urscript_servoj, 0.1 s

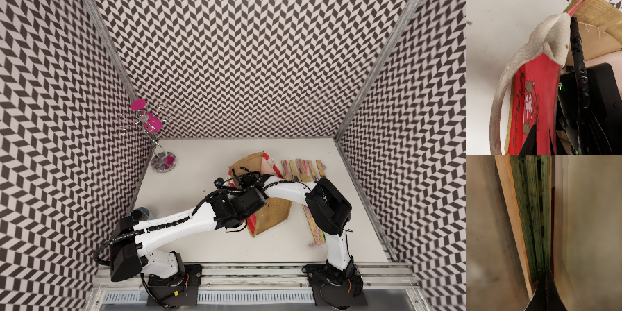R joints 47 117 79 -53 27 19, 308 -88 28, 33 -32 -89, 39 -81 44, 0. L joints -65 79 65 -47 -36 -93, 232 53 193, 69 -10 -71, 42 -75 51, 12. Camera -114 70 872, 64 1 -77, 0 -100 -1
servoj([0.8160, 2.0349, 1.3827, -0.9190, 0.4795, 0.3350]) # right
rq_move(255) # right
servoj([-1.1320, 1.3780, 1.1408, -0.8183, -0.6340, -1.6305]) # left
rq_move(223) # left

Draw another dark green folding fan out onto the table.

servoj([0.8340, 2.0264, 1.3910, -0.8890, 0.3020, 0.3494]) # right
servoj([-1.1320, 1.3781, 1.1415, -0.8175, -0.6340, -1.6297]) # left
rq_move(255) # left
